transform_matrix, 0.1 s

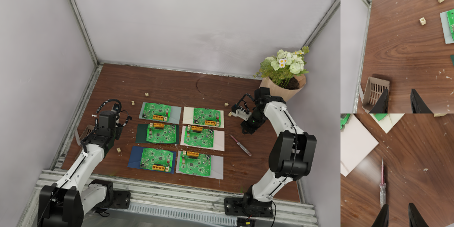R 333 -319 87, 4 5 -100, 70 -71 -1, 28. L 307 323 123, 71 22 -67, -8 -92 -38, 33. Camera -149 36 959, 54 2 -84, 5 -100 2
right matrix: 0.712 0.701 0.041 0.333 0.699 -0.713 0.052 -0.319 0.066 -0.008 -0.998 0.087; gripper: 0.028
left matrix: 0.704 -0.078 0.706 0.307 -0.319 -0.923 0.216 0.323 0.635 -0.377 -0.674 0.123; gripper: 0.033

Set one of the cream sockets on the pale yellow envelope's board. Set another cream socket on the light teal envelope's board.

right matrix: 0.704 0.710 0.017 0.357 0.710 -0.704 0.023 -0.311 0.028 -0.004 -1.000 0.093
left matrix: 0.772 -0.229 0.593 0.287 -0.407 -0.894 0.185 0.318 0.488 -0.384 -0.784 0.116; gripper: 0.032
